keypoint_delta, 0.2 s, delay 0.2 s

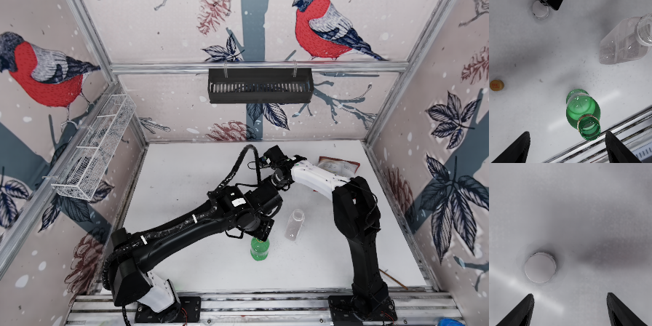R 112 828 562, -15 94 31, 83 -5 55, 74. L 26 691 326, 18 94 30, 89 -2 -45, 75. Camera 888, 0 77 64, 100 0 0

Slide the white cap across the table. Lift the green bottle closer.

R481509504505501472488509480 L520504490483507488493502488
